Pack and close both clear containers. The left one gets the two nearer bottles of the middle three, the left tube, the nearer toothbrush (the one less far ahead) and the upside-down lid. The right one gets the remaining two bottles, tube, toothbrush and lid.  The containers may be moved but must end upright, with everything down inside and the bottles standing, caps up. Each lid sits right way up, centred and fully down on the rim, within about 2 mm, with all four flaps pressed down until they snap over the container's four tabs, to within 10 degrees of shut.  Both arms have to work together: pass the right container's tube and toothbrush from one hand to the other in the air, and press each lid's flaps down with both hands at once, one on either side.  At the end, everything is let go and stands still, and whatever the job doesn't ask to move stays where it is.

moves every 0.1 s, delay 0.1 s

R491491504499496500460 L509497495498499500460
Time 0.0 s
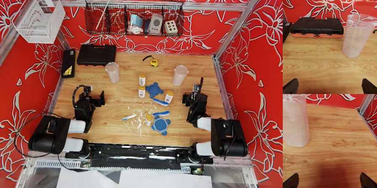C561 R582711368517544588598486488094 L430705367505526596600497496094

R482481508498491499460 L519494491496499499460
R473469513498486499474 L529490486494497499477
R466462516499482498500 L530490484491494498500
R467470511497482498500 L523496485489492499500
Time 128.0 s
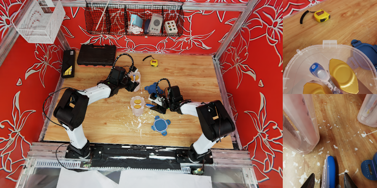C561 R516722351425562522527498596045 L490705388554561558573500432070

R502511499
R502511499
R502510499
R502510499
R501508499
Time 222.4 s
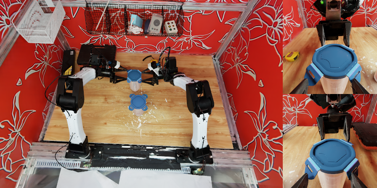C561 R500694386401516497498502600065 L478692389598519502501504400063

R499504504502502499500 L502510493497502498500
R499502504502502499500 L502509493497502498500
R499502504502502499500 L502509492497502498500
R499503503502502499500 L502509492496502498500
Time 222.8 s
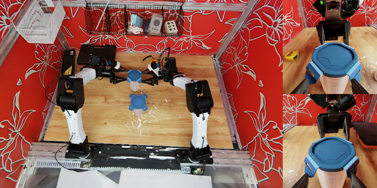C561 R500695386401516497498502600064 L478693389598519502501504400063

R500503503501502499500 L502508493496502499500
R500503503 L501504496
R500502502 L500500498
L500498499
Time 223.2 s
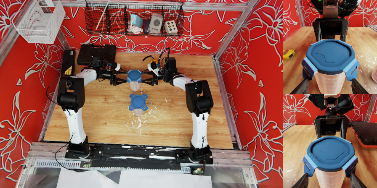C561 R500696387401517499499500600064 L478696388598519500499500400063

L500498500
L500498501
L500498501
L500498502
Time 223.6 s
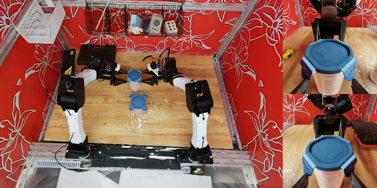C561 R500696387401517500500500600064 L478696387598518499499499400063

L500497502
L500497502
L500498501
hold
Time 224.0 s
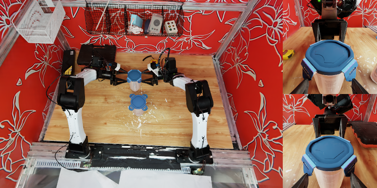C561 R500696387401517500500501600064 L478695387598518499499500400063

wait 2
R499500500500501500500 L501500500
R497500501500502500500 L503501500501501500500
R496500501 L504501501
R495498502501502500500 L505502502
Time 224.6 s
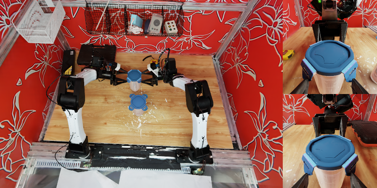C561 R499697387401517500500501600064 L478695387598518499499500400063

R494498502 L506502503
R493498501 L506503503
R492498501 L508503503
R490499500 L510503502
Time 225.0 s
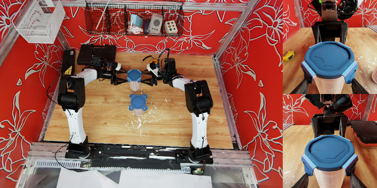C561 R499697388401517502502502600064 L479695388598518499499501400063

R488499499 L512503500
R487499498 L514504499
R485499496 L514505498
R488499498 L512507498
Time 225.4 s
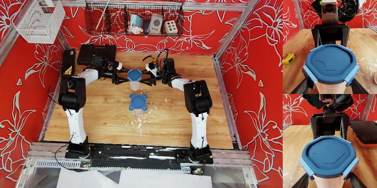C561 R497697388402517502502502600064 L481694389598517498498503400063

R488498499 L512508497
R486499498 L514508496499501501500
R487499498 L514508495
R487499497 L514508495
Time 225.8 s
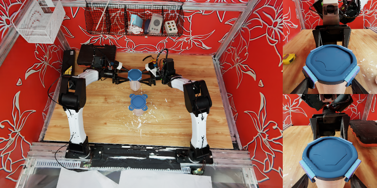C561 R497697388401517503503503600064 L481694389599516499499502400063

R487498497503499500500 L514508494
R487498497503499500500 L514508494
R487499496503498500500 L514508494
R487499496503498500500 L514508494
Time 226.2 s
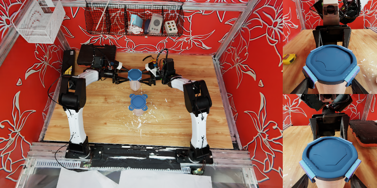C561 R497697388401517503503503600064 L481694390599516499499502400063

R487498496503498500500 L514508494
R487499496503498500500 L514508494
R486499496503498500500 L514509493
R486498496503498500500 L515511493
R485498495503498500500 L516512493
R484498495503498500500 L516514492499502502500
R484498495503498500500 L517515492499502502500
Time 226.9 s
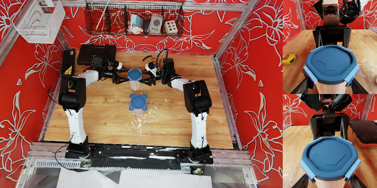C561 R497697388402517503503503600064 L481694390599516500499502400063

R483498494503498500500 L517517492498502503500
R483498494503498500500 L517517492498502503500
R483498494503498500500 L517517492498502503500
R483498494503498500500 L517517492498502503500
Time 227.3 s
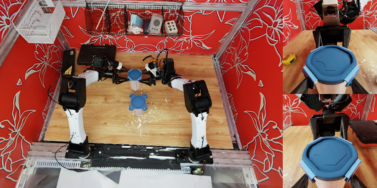C561 R497697388402517503503503600064 L481694390599515500499503400063

R483498494503498500500 L517517492498502503500
R483499494503498500500 L517517492498502503500
R483498494503498500500 L517517492498502503500
R483498494503498500500 L517517492498502503500
R483498494503498500500 L517517492498502503500
R486499495503498500500 L514516492498502503500
R489499495503498500500 L511515493498502503500
R492499496503498500500 L509514493498502503500
R494499496 L506513494498502503500
R497499497 L503513495497501503500
R500499498 L501512495497501503500
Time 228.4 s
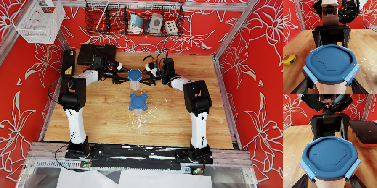C561 R497697388401517503503502600064 L481694389599516499498504400063

R500499498 L501511495497501502500
R502500499 L498509497497501502500
R505500500 L496508498497500502500
R505499500 L496508498496500501500
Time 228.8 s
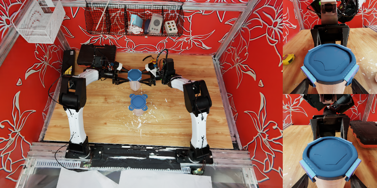C561 R497697388401517502502500600064 L481695389599517498497504400063

R505499500 L496508498497500501500
R504499499 L498507498497500501500
R504499500 L498507499497500501500
R503499500 L498507499497499501500
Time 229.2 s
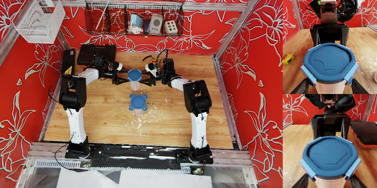C561 R497698388401517502502500600064 L481695388598517497496504400063

R502498499 L498507499497499501500
R502497500 L499506499
R502496500 L499505499
R501495501 L499505499
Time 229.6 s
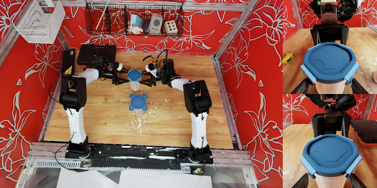C561 R497698387402518501501501600064 L481696388598518497496503400063

R501495501 L499504499
R500495501 L499503500
R500495501
R500495502
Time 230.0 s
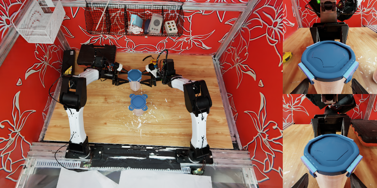C561 R497698387402518501501502600064 L481696388598518496496501400063

R500496502
R500496502
R500497501
R500498501
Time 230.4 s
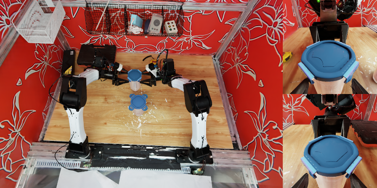C561 R497698387402517500501501600064 L481697388598518497496501400063

R500498501
R500498501
R500498501
R500498501
hold
R503499500 L496499500
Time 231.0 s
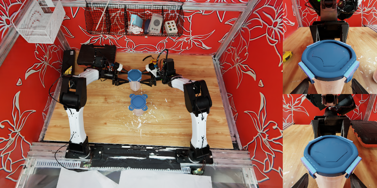C561 R497698387401517501501501600064 L481697388598518497497501400063

R506499500 L493499500
R511499500 L489500499
R514499499 L486498500
R520497492 L481493496
R524494485 L478487491
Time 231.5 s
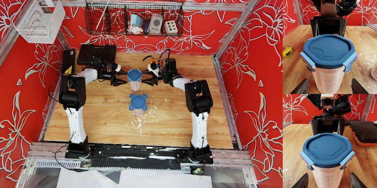C561 R501698389401517502502499600064 L477699388598519498498499400063

R526487472498499499507 L481480477502502498507
R525483463498498499507 L485475467502502498507
R522483459498498499500 L491470460502503497500
R517484456497497500500 L498461455503502497500
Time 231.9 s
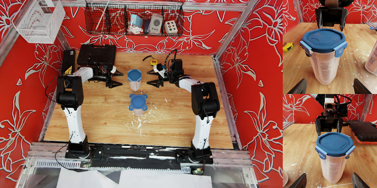C561 R509693383402518504503497600070 L471699383598521498498498400069

R514488453496497500500 L502457454505502496500
R513489452495498500500 L505459453504501496500
R509493463495498499500 L505466468505501496500
R506493463496498500500 L510471469504501495500
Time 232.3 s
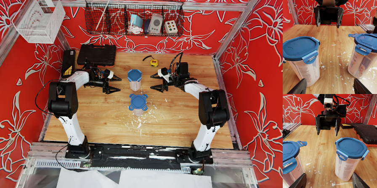C561 R513686371402517503502496600070 L470691369598521498498498400069

R503495459495498500500 L514473467503501495500
R502496450494498500500 L517473459502501495500
R500495461496498500500 L516471471504501496500
R496495464497498500500 L516471474505501496500
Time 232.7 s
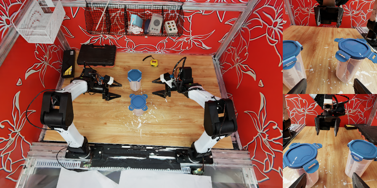C561 R515683359402517502502497600070 L472689357598520498499496400069

R494500464496498500500 L515475474505500497500
R493504461494499499500 L516479469503500498500
R495503470495500499500 L513480478504500499500
R492505479496500499500 L514484487505499499500
